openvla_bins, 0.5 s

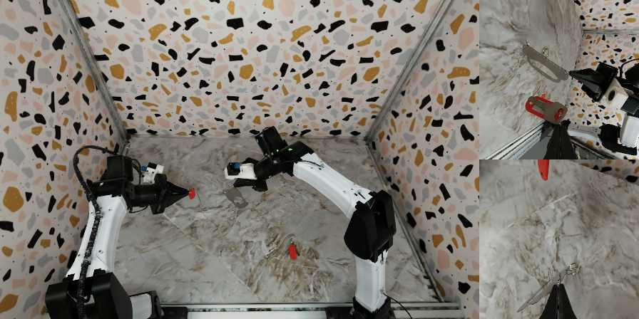R -6 81 828, -72 43 54, -18 -87 46, 2. L -162 96 748, 79 1 62, 42 -75 -51, 2. Camera 875, 2 -64 -77

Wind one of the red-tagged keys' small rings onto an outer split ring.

150 131 98 103 141 138 0 174 121 119 105 150 137 0
